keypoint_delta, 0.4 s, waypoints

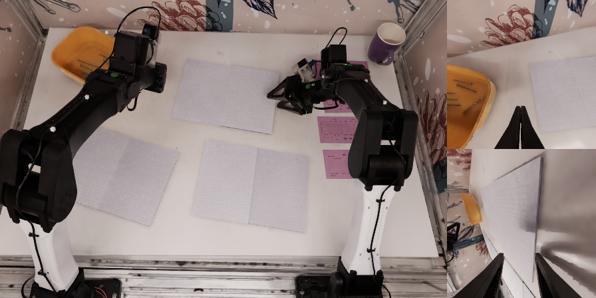R 178 818 503, -73 66 16, 65 75 -15, 45. L -151 738 537, 19 72 67, 96 0 -27, 0. Camera 854, 3 92 40, 100 -3 0

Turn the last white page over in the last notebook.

R500506498499500503505506498
